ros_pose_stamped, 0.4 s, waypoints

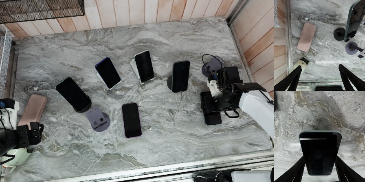R 293 -333 39, 7 -3 -100, -4 -100 3, 71. L 272 363 173, 41 0 -91, 0 -100 0, 93. Camera 151 2 771, 33 -4 -94, -13 -99 -1
right_pose: {position: {x: 0.2928, y: -0.3330, z: 0.0392}, orientation: {x: 0.999, y: -0.020, z: 0.037, w: 0.016}}
right_gripper: {position: 0.0709}
left_pose: {position: {x: 0.2715, y: 0.3627, z: 0.1730}, orientation: {x: -0.977, y: 0.002, z: -0.211, w: 0.000}}
left_gripper: {position: 0.0931}

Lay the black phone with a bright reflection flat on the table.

right_pose: {position: {x: 0.2819, y: -0.3254, z: 0.0197}, orientation: {x: 1.000, y: -0.005, z: -0.012, w: 0.001}}
right_gripper: {position: 0.0455}
left_gripper: {position: 0.0933}
